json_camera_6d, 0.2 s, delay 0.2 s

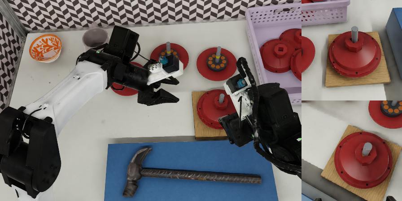R 201 36 741, -24 -18 95, 88 -45 14, 60. L 60 -26 800, 86 27 43, -4 88 -47, 51. Camera 847, -10 -46 -88
{"right": {"position": [0.201, 0.036, 0.741], "rotation": [-0.400, -0.876, -0.269, 0.885, -0.446, 0.138], "gripper": 0.060}, "left": {"position": [0.060, -0.026, 0.800], "rotation": [0.504, -0.387, -0.772, -0.043, 0.881, -0.470], "gripper": 0.051}}

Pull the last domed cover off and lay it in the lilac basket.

{"right": {"position": [0.214, 0.027, 0.748], "rotation": [-0.362, -0.890, -0.278, 0.906, -0.405, 0.119], "gripper": 0.060}, "left": {"position": [0.061, -0.026, 0.803], "rotation": [0.506, -0.392, -0.768, -0.041, 0.879, -0.475], "gripper": 0.051}}
